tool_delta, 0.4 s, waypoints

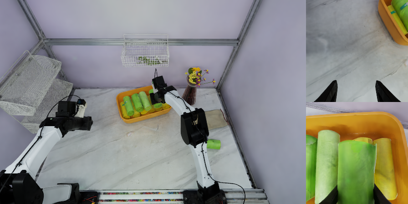R 17 778 663, -21 82 53, 96 5 29, 41. L -356 716 447, 4 83 56, 100 0 -8, 58. Camera 883, 0 77 63, 100 0 0

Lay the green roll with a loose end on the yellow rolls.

R491496528503497498475 L500500500500500500501
